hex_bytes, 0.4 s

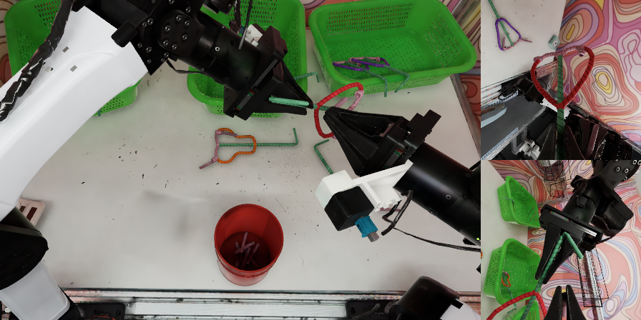R 123 327 223, -73 6 68, 10 -98 19, 4. L 91 360 268, 84 52 -16, 54 -80 25, 7. Camera 690, 3 89 45, 100 -3 0

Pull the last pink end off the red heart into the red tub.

8AC7DA75B89C7E7817FA5A656C17168989F988FF4E
